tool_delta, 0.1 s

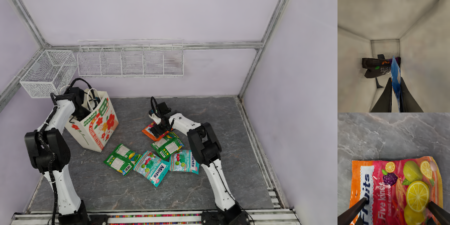R -58 867 587, -32 89 32, 71 0 70, 90. L -387 758 557, 22 95 24, 93 -13 -35, 13. Camera 881, 0 77 64, 100 0 0

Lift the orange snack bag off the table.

R502500497500500500497 L486493513502493500499
